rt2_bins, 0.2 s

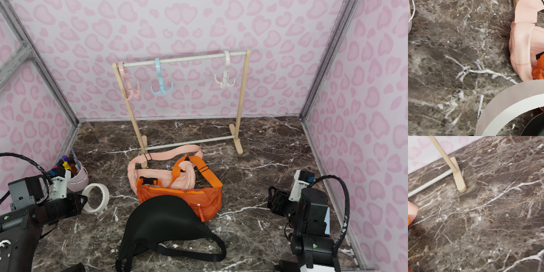R 231 -309 182, 85 7 -52, -16 -92 -37, 61. L 232 325 160, 61 -20 -76, 7 -95 30, 10. Camera -111 -68 871, 65 -1 -76, -2 -100 -1

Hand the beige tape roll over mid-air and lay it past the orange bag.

0 104 103 112 110 148 112 95 119 146 105 150 159 118 241
